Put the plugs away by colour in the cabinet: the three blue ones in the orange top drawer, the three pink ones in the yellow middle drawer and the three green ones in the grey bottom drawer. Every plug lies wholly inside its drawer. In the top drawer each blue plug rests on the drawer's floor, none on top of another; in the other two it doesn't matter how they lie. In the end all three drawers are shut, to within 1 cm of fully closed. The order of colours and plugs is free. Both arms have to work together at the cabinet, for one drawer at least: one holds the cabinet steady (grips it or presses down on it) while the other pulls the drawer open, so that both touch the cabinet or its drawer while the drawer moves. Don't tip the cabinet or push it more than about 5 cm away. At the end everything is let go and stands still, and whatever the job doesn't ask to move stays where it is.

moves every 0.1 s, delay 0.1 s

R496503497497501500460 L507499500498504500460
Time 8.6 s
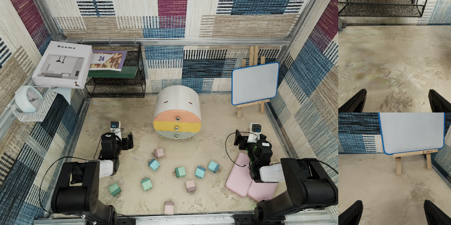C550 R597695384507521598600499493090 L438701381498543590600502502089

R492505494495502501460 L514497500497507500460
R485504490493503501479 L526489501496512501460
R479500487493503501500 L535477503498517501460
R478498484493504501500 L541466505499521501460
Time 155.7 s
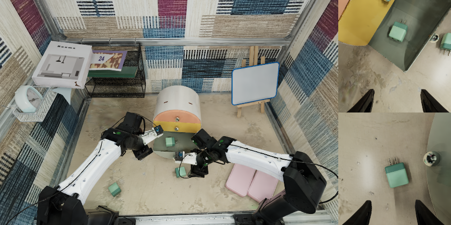C550 R523705336455589502507502600064 L474683354529586542551523417066

R494498505 L473510482496468497500
R494499504 L475512484496467497500
R495500504 L475514483496467497500
R495501504 L475514481496467496500
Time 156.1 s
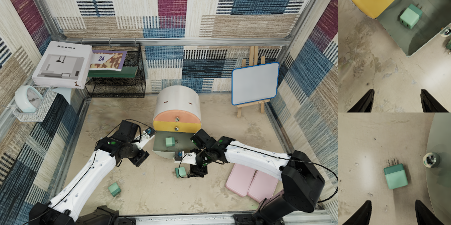C550 R522706337455589502507501600064 L466686348518587546575518437066

R496502504 L476514478496467496500
R496503503 L476513477496468496500
R496503502 L477514477496468497500
R496504502 L476515477496468498500
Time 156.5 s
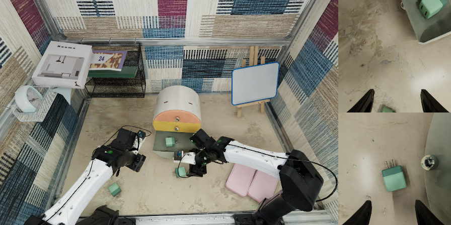C550 R521707337454589503507501600064 L462689342510588546590512457066

R497505501 L477516477496468498500
R497505500 L476516477496468499500
R498505500 L476515477496468499500
R498505499 L476515477496468499500
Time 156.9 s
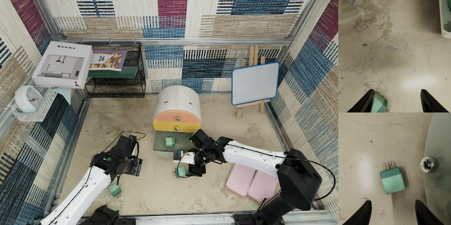C550 R520707338454589503507500600064 L456693335498591542599508487066

R498506499 L475515476496468499500
R497506498 L475516476496469499500
R497505498 L475516475495469498500
R497505498 L475516475495469498500
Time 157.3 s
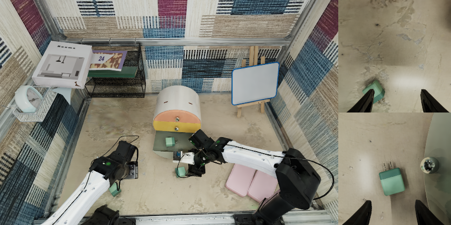C550 R520708338454589503507500600064 L452697329491592537599505511066

R498505498 L475516473495469498500
R498505498 L474516472495469499500
R498505498 L475516473495470499500
R498504498 L477516475495473500500
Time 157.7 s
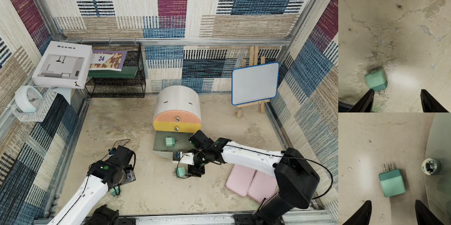C550 R520709338454589503507500600064 L447700323486594530593502537066

R498504498 L481513480496479501500
R498504498 L484513483497484502500
R499504498 L485512485497487502500
R499504498 L485512486497489502500
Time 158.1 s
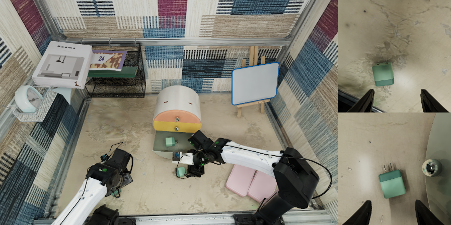C550 R519710338453588503507500600064 L444703318483596524584501553066

R499504498 L487509488498491502500
R499503499 L489510490498494502500
R500503500 L490511491498495502500
R501502501 L490513491498495502500
